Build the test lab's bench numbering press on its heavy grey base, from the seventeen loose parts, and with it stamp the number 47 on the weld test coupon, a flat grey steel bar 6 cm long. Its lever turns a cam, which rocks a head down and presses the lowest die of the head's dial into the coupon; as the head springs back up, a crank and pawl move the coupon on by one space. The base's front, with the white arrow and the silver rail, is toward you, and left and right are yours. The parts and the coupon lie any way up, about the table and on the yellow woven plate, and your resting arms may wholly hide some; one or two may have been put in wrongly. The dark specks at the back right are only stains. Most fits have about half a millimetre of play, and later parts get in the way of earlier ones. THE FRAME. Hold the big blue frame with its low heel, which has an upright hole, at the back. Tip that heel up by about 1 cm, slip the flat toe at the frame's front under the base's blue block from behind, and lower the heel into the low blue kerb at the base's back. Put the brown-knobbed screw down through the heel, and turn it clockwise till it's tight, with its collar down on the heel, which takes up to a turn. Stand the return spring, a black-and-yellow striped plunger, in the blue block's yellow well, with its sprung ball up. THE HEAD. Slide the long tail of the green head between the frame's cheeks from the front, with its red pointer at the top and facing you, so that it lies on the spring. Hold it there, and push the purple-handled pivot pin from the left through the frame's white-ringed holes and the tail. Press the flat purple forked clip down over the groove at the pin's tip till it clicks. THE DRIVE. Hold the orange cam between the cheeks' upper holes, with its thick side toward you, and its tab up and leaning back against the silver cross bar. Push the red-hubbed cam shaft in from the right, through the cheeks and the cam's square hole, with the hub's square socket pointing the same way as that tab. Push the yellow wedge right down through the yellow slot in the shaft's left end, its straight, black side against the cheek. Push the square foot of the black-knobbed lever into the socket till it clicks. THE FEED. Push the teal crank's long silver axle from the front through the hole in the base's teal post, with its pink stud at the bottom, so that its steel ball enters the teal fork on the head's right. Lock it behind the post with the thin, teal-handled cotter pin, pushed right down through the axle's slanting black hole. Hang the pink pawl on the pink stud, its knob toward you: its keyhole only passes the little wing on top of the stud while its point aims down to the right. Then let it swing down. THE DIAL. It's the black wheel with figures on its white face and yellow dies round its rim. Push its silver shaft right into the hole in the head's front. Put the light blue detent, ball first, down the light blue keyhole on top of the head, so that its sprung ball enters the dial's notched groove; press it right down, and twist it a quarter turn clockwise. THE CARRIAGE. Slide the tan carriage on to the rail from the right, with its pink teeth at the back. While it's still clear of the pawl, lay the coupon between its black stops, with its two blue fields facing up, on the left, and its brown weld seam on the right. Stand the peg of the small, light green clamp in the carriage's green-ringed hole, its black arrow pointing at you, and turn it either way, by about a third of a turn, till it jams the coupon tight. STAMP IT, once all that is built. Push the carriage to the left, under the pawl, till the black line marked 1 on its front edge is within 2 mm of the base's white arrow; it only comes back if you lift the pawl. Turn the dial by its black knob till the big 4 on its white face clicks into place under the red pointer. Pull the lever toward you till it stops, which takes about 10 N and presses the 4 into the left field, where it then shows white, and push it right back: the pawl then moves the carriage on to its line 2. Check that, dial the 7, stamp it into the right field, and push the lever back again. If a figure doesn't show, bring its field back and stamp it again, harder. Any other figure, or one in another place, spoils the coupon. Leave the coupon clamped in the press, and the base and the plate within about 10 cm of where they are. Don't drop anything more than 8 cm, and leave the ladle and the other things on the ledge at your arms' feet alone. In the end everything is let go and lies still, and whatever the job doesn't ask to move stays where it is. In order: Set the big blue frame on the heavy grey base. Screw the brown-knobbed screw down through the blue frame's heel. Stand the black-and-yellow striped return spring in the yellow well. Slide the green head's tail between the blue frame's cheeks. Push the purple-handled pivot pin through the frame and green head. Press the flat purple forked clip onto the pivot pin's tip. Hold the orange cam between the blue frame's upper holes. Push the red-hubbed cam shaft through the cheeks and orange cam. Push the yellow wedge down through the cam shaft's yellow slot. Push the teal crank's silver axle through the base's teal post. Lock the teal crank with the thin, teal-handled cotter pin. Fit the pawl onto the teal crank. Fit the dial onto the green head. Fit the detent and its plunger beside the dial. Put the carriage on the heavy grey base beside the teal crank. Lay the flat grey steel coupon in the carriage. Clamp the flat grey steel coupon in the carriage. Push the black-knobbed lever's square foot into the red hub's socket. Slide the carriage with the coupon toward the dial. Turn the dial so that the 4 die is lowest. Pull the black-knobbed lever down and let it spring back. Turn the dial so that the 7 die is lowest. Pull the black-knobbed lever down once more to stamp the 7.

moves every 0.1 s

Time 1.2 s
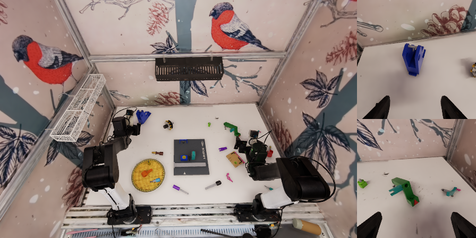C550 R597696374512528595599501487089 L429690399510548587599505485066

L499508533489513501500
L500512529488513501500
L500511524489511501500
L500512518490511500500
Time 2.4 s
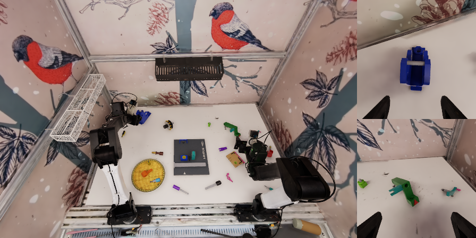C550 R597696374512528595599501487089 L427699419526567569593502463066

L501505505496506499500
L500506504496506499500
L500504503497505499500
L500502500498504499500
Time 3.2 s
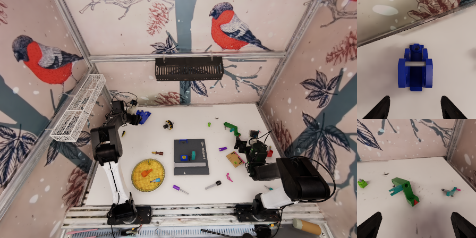C550 R597696374512528595599501487089 L427701420529570565591500459066

L500497501
hold
hold
hold
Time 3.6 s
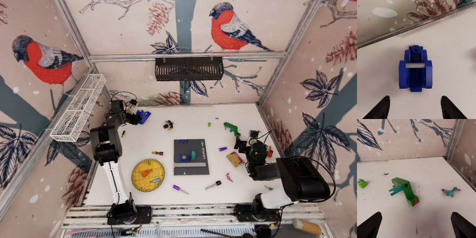C550 R597696374512528595599501487089 L427701420531569565590499457066

hold
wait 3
L503506507
L505511512
L507514514500499500500
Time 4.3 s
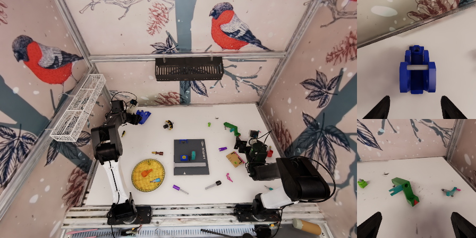C550 R597696374512528595599501487089 L427702421531570565590499457066

L506510510
L506506510
L506501512502498501500
L505501514503498501500
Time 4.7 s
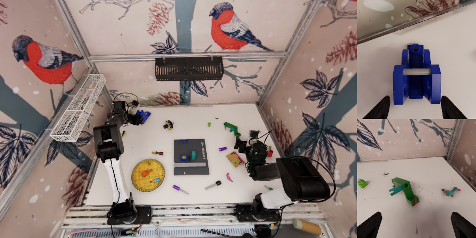C550 R597696374512528595599501487089 L428706423532571563590497457066

L504503512502498501500
L503504510501498501500
L503504510501497501500
L504504511502497502500
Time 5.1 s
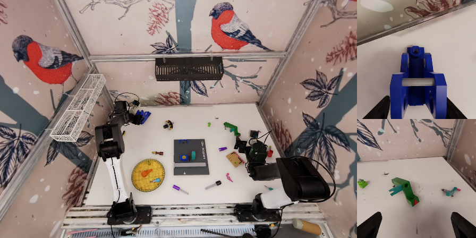C550 R597696374512528595599501487089 L429708425533570563590497457066

L504503509502497502500
L503501508502498502500
L500499507502498502500
L499497507502497502500
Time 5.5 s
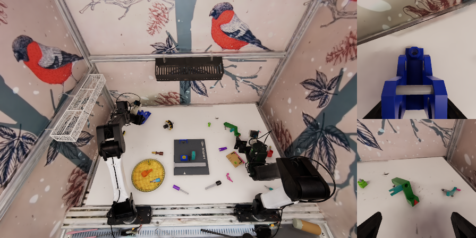C550 R597696374512528595599501487089 L430709426533570563590497457066

L499498506502497501500
L499499505501497501500
L500499504
L501500503
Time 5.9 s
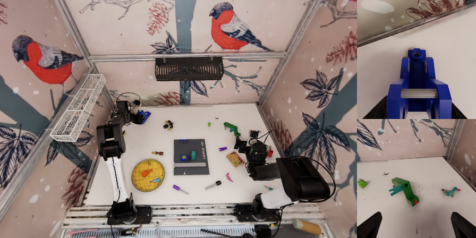C550 R597696374512528595599501487089 L429709427531570564591498458066

L501500502
hold
hold
hold
hold
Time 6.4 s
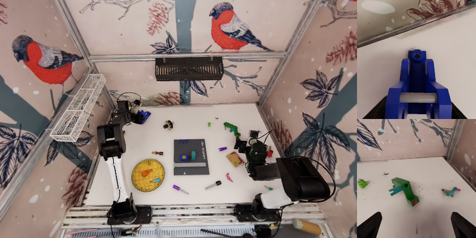C550 R597696374512528595599501487089 L430709428530570565591499459066

L500500499500501500460
L500500499500501500460
L500500499500501500460
L500500499500501500460
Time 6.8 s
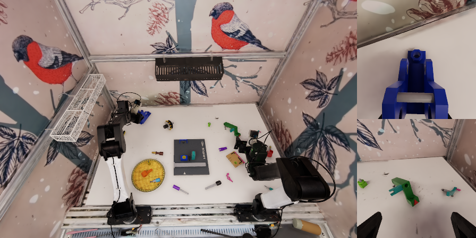C550 R597696374512528595599501487089 L430709428530570565591499459041

L501500499500501500460
L501500499500501500460
L501492499
L501484499
L501475498
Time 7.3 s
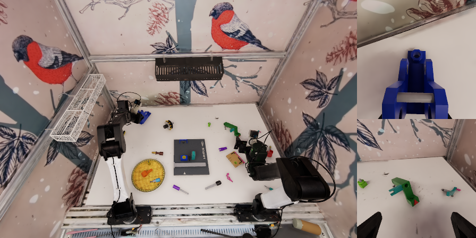C550 R597696374512528595599501487089 L430708427530571564591498459041

L500468499
L500469500
L500471501504501501490
L501473502505501501490
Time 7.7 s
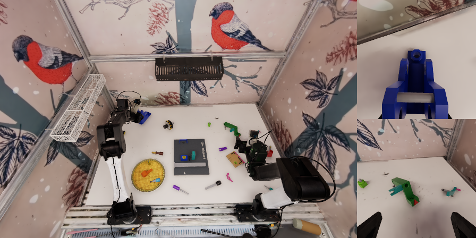C550 R597696374512528595599501487089 L430707426531573561591496459041

L501473503506501501490
L500473504506501501490
L500472504506501501490
L500473504506501501490
L501473504506500501490
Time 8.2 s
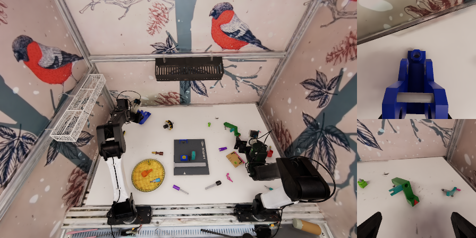C550 R597696374512528595599501487089 L430706426531573562591497459041

L500476504506500501490
L500484503504500500490
L499496502
L500505501
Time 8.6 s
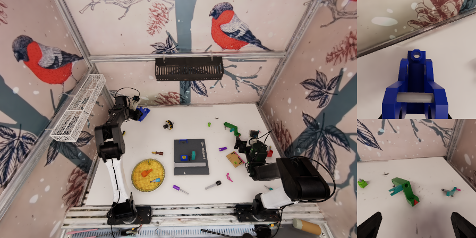C550 R597696374512528595599501487089 L430699427530570565591499458041

L501506501
L501506501
L501506501
L500506501
L500507501
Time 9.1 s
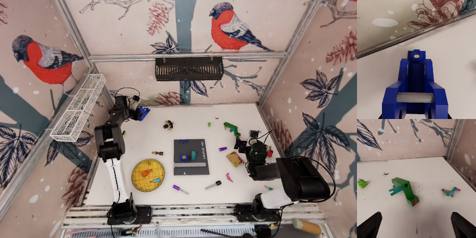C550 R597696374512528595599501487089 L430699427530569565591500458041

L501507500
L501507500
L501507499
L500507499
L501507499
L501507499
L501506499
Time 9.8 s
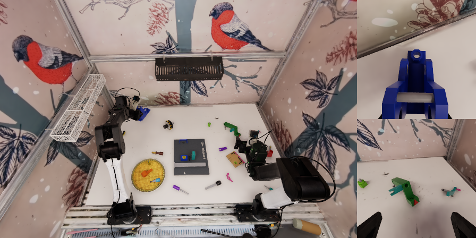C550 R597696374512528595599501487089 L430700428530569565591500458041

L500504499
hold
hold
hold
L507488484500496500490
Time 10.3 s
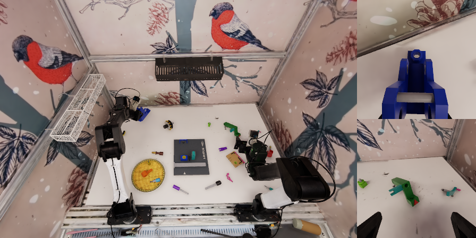C550 R597696374512528595599501487089 L430700428530570565591499458041

L514475468501493500490
L519469458502491500490
L523451463506490502490
L521443476511490503490
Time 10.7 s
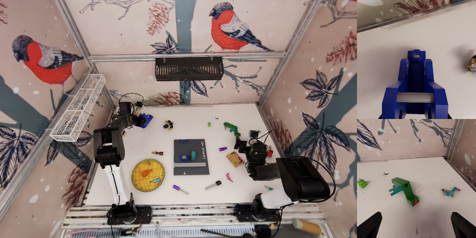C550 R597696374512528595599501487089 L437702414530573561592494462041

L519451478511489503490
L518464475508489502490
L519474472505488502490
L520477472504488502490
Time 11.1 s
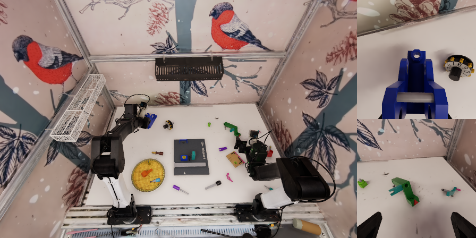C550 R597696374512528595599501487089 L448692404526570567595496468041

L521475473505488502490
L520474474506488502490
L520475475507488502490
L520478475507487502490
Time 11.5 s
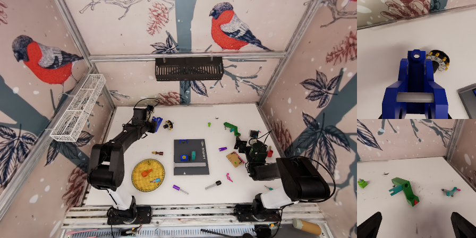C550 R597696374512528595599501487089 L458689396523570568596497471041

L520481475506487502490
L520483476506487502490
L519484476506486502490
L518486476506485502490
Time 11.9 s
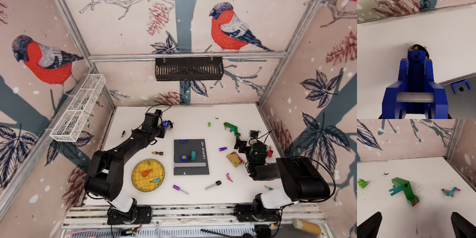C550 R597696374512528595599501487089 L472688385520569569597497475041

L518488477507485502490
L517490477507485502490
L516492478507484502490
L515493479507484502490
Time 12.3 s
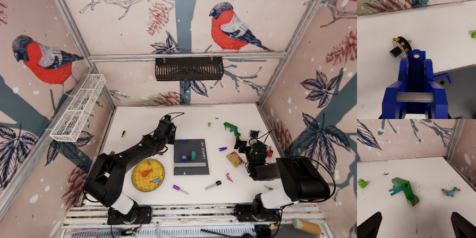C550 R597696374512528595599501487089 L485689376517569571598498479041

L514494480507483501490
L513497481506483502490
L512504481506482503490
L512511482505482504490
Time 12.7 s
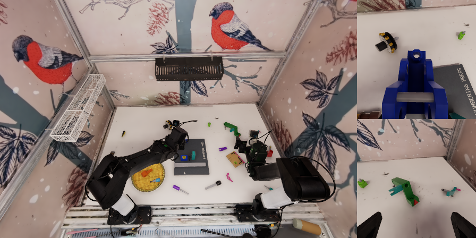C550 R597696374512528595599501487089 L497689368514566574599495485041

L510516484504483505490
L500509492504484505490
L496504497506485504490
L496500501507486504490
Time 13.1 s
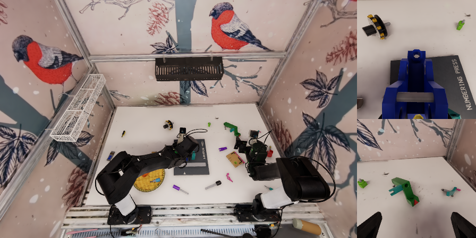C550 R597696374512528595599501487089 L504696362509568573600496491041

L496502501507487505490
L498503501506488505490
L495500502506489505490
L490498505507490505490
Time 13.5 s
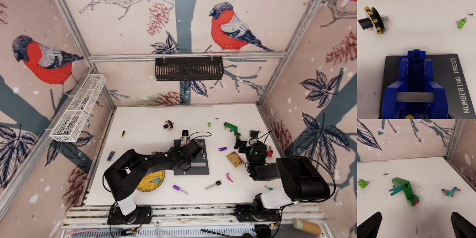C550 R597696374512528595599501487089 L507699361507567573600495495041

L486500505506491506490
L485503505506492506490
L485505505506493507490
L484507504505493507490
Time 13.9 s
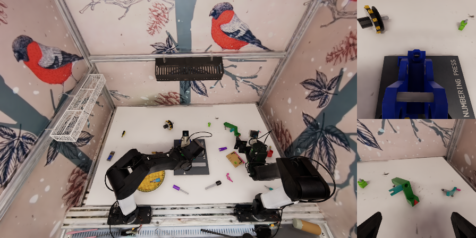C550 R597696374512528595599501487089 L508700362506567574600494497041

L484506503505494507490
L482504502505494508490
L482502502505494508490
L482501502505494508490
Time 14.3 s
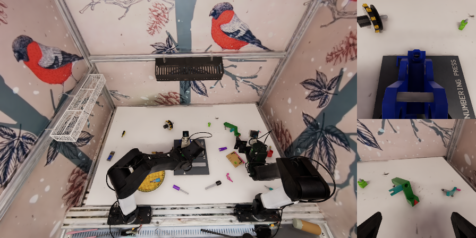C550 R597696374512528595599501487089 L508701362506566575600493498041

L482501502505494508490
L481502501505494508490
L483501501504494508490
L486499502504495506490
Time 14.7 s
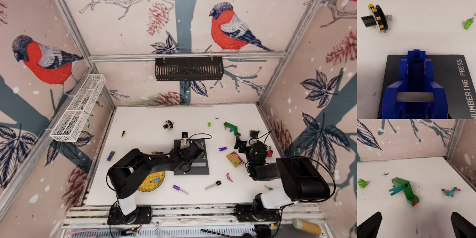C550 R597696374512528595599501487089 L506702362502565576600497500041

L490497503503496505490
L492497502502497503490
L494499501501498503490
L497500500
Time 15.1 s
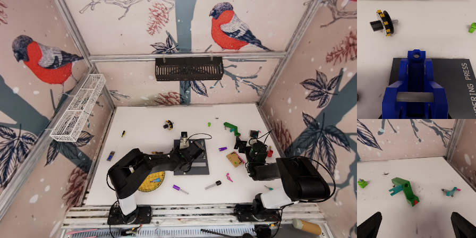C550 R597696374512528595599501487089 L504701363498563578600500502041

hold
hold
hold
hold
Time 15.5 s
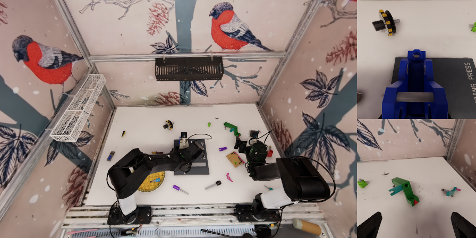C550 R597696374512528595599501487089 L503702362497563577600501503041

L502499500
L502499500
L502498501
L502498501
L502498501
L502499501
L502498501
L502498501
L502499501
hold
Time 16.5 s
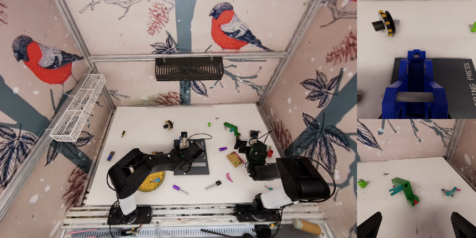C550 R597696374512528595599501487089 L504701362497563577600501503041

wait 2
L501503499
L501506499
L502508499500501499490
L503509499
L502508499
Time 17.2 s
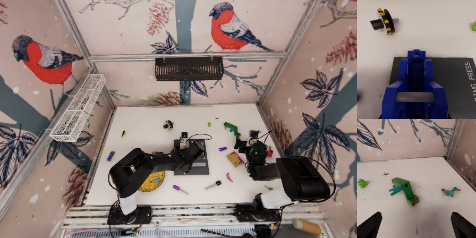C550 R597696374512528595599501487089 L504703363497563577600501503041

L501508497
L500509494
L499510492499502500490
L498511489
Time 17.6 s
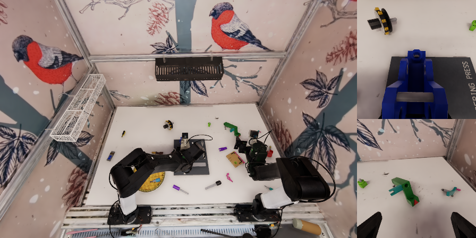C550 R597696374512528595599501487089 L505703362498563578600500502041

L497511488497501501490
L497509489
L496508488497501500490
L495509487497501501490
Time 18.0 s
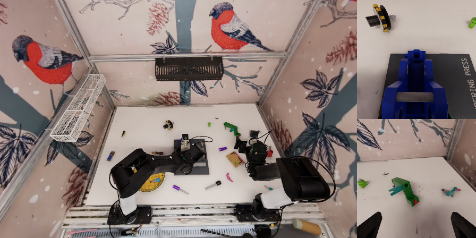C550 R597696374512528595599501487089 L506704361499563577600500502041

L495510486496502502490
L495510485496502502490
L495510485496503503490
L495510485496503503490
